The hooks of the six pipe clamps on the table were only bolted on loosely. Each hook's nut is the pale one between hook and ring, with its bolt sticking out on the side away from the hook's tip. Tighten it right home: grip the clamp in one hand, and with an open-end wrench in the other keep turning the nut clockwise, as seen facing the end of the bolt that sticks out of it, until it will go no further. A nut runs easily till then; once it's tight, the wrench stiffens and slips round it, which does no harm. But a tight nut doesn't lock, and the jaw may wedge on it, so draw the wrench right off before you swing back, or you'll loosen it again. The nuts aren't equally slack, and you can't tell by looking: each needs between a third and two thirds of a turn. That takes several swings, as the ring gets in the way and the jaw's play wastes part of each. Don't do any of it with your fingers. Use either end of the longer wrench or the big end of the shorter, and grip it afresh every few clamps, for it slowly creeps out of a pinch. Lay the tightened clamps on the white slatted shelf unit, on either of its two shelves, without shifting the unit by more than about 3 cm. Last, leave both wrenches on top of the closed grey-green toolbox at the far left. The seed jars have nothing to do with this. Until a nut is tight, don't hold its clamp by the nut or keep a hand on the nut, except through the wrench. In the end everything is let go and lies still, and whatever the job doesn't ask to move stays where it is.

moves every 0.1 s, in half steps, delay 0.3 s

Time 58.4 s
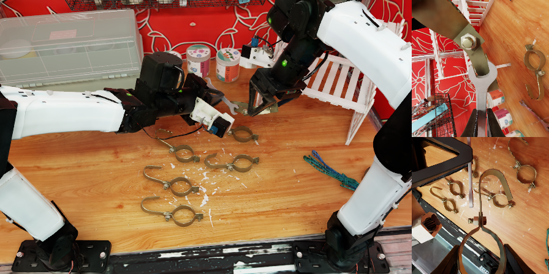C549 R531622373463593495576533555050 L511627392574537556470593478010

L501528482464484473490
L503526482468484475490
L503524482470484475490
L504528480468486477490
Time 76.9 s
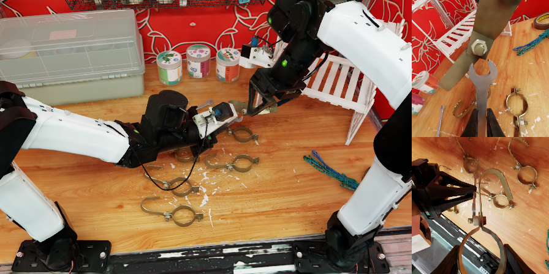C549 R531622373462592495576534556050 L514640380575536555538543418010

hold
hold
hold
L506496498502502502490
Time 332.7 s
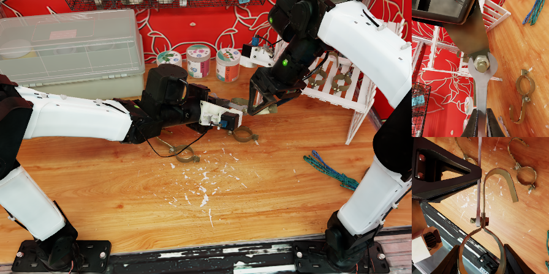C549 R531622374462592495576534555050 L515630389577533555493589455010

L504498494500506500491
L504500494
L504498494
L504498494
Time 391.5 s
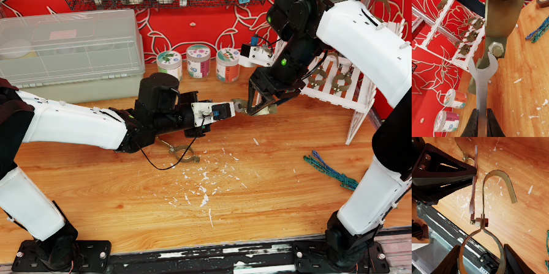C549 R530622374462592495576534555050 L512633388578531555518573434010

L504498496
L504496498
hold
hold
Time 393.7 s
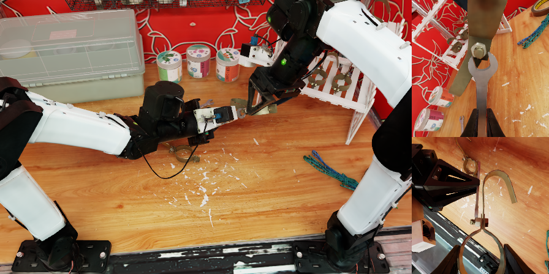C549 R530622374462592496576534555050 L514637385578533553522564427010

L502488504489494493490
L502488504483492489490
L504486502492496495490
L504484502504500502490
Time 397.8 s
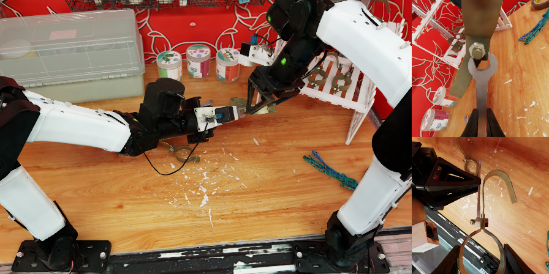C549 R530621374461592496576534555050 L514637386577535553519568429010

R504504494 L494518502490496501490
R504504494 L496516500486494499491
R504504494 L496516502480492494490
R504504494 L496516502490494499490
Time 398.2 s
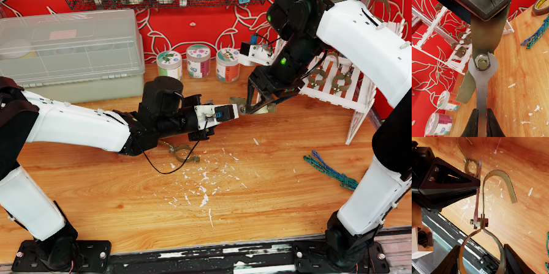C549 R530621375461592496576534556050 L515634386579531553519569431010

R504504494 L494514503500498506490
R504504496 L494512503509500511490
R504504496 L496512504515502515491
L496510502505498508490
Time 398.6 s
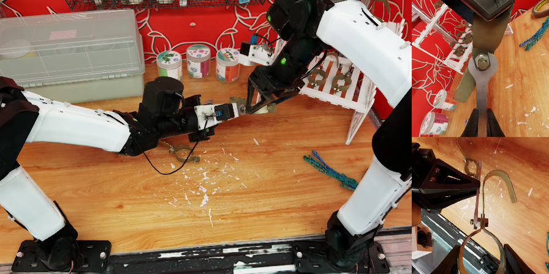C549 R530621375461592496576534556050 L515634385579532552521566428010

L496510502494494502491
L496510504490494499490
L496508506492492499490
L496508506494494500490
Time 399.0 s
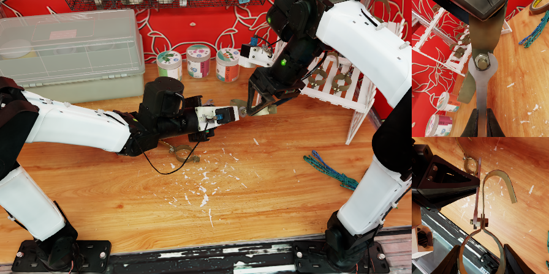C549 R530622374462592495576534555050 L515634385579532552517570431010

L496508506494494502490
L495508508494494502490
L493508507496494502490
L493506507496494502490
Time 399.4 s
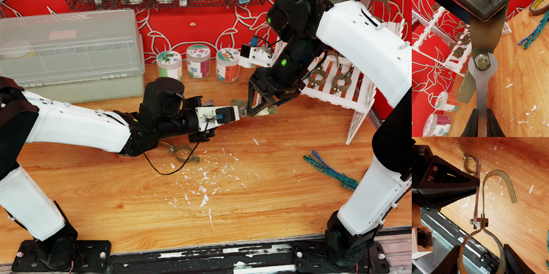C549 R530622374462592495576534555050 L515635385579532552518569430010

L496506506498494502490
L496506506
L496506506
L496506504
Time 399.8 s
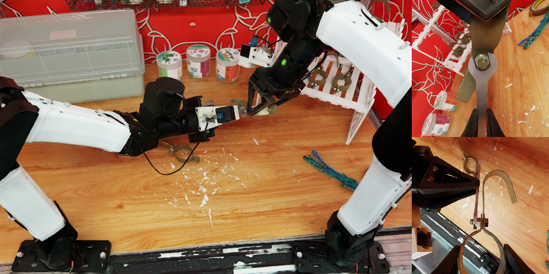C549 R530622374462592495576534555050 L515635385579532552519568429010

L496506504
L498506502
L498506500
L498506500
L498506500
L498506500
L500504500
L498504500
L500504500
L500504500
L500504500
L500504500
L502502498
L504498498502502502491
L506494498504502504491
L506488502515508511491
L503482506529512518491
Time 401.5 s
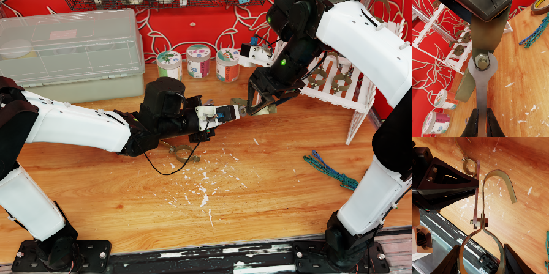C549 R530622375462592496576534556050 L515635385578533553520568429010

L501478510538516525491
R496498500 L503476510544520528491
R494498500 L503472510546522530491
R494496500 L501470510548522530491
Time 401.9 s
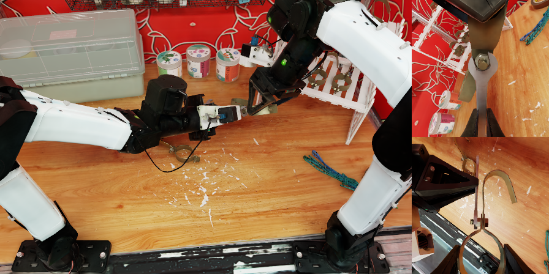C549 R531622374463593496577533555050 L515634386577534554514573433010

R494496500 L503470506548524530491
R494496500 L503470506548524530490
R494496500 L506470504548524530490
R494496500 L506470502548524530490
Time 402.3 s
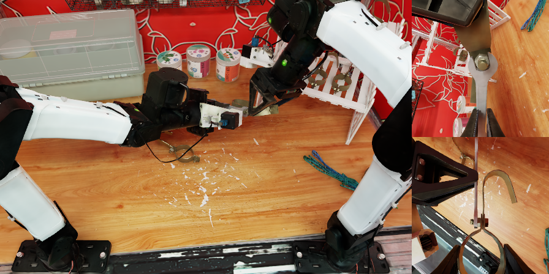C549 R531622374463593496577533555050 L515631388577534554499585447010

R494496500 L508470499546524530490
R494496500 L508470499546524532490
R494496500 L510472497546524532490
R494498500 L510472495548526532490
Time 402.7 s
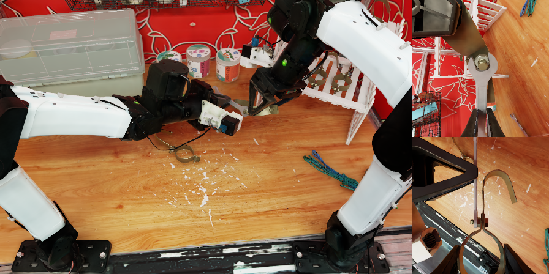C549 R531622374463593496577533555050 L516627390576534555480593470010

R496498500 L513474493546524530490
R496498500 L513476491546524532490
L511480491538520525490
L509486493530518521490
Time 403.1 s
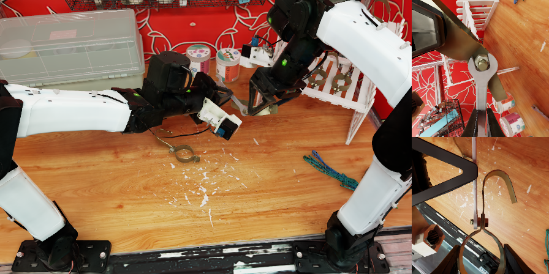C549 R531622374463593496577533555050 L517623391576534555464593493010

L502496496511510509490
L498506500496502500490
L494514503483498491490
L492520503473496484490
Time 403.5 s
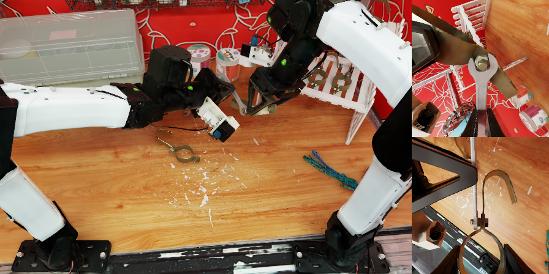C549 R530622375462592496576534555050 L517620391577533555454588512010

L489518507475496484490
L489516511481498486490
R504502500 L489514513489500491490
R506504498 L487514517493500493490
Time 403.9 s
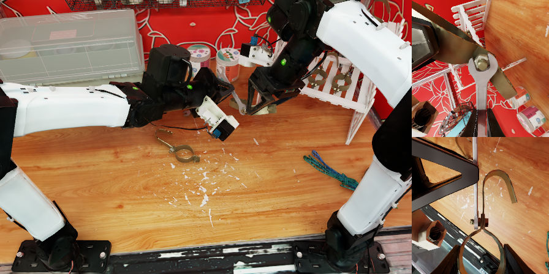C549 R530622375461592496576534556050 L517620391577534554456590507010

R508506499 L487514517494500496490
R510506499 L487514515496500496490
R510506499496502496490 L491514509496502496490
R508506505 L494522502492502497490
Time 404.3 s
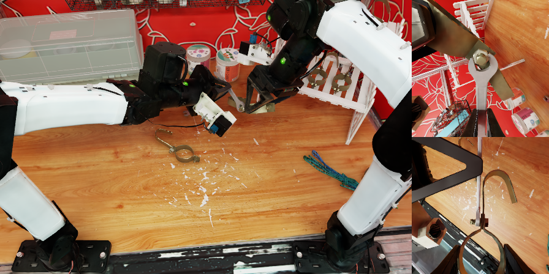C549 R529621375460591497575535556050 L515620393577534554459591502010

R503504512 L495538492484502497490
R503504514 L491546489476500496490
R503504514 L489560485467498489490
R501504512 L485572483457494484490
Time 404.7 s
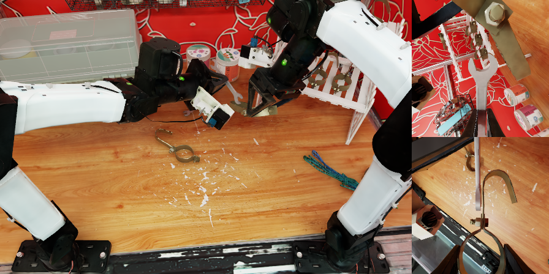C549 R530621372461592493575536555050 L513617396577529556463593503010

R499504510 L486582477449492480490
R499504508 L488578475448490478490
R500502504 L490572475446488476490
L492570473446488474490
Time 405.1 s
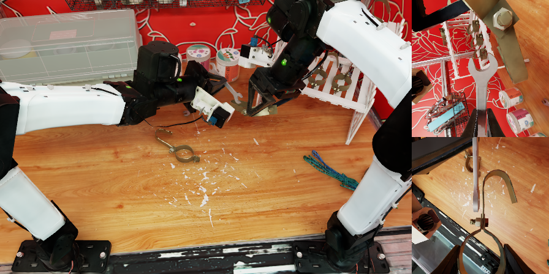C549 R530621373462592494576535555050 L513619396578529556471595492010

L496570470446488474490
L497572468446488474490
L499570466446486474490
L499568466446486476490
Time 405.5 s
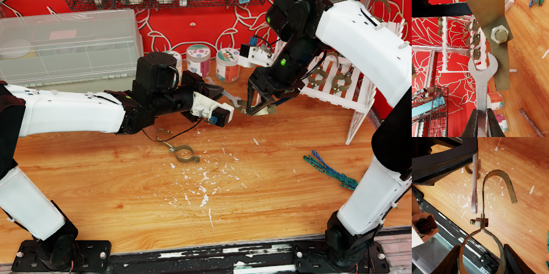C549 R530622374462592495576535555050 L511625394578529556486594470010

L498560472457490484490
L496558476461492487490
L496558476463492489490
L496564472463492489490
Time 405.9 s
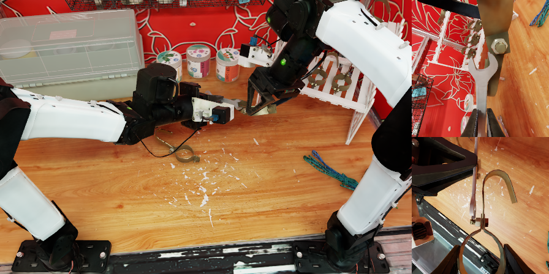C549 R530622374462592495576535555050 L512629391578529555504587450010

L496562474468496493490
L498560476468494493490
L500560476468494493490
L502560474470496496490
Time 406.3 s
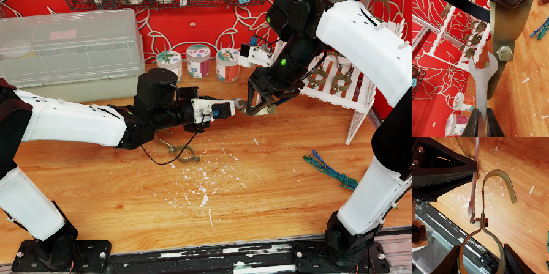C549 R530622374462592495576535555050 L512630389579528555515579440010

L500564478474498500490
L495564484478498504490
L493564485481500508490
L493566485485502511490
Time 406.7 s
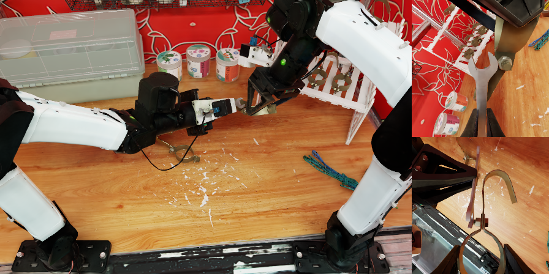C549 R530622374462592495576535555050 L514630387579526555523571434010

L493566483485502513490
L493568483487502513490
L495560486489502513490
L497546492491502509490
